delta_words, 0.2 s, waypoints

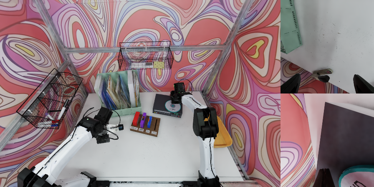R 244 754 688, -7 75 66, -2 66 -75, 0. L -240 680 350, -13 92 37, 14 38 -91, 85. Camera 843, -2 71 70, 100 3 0

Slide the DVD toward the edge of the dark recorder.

R left 6 down 11 near 6 tipnear 1 ccw 1 L right 0 tipaway 0 open 1
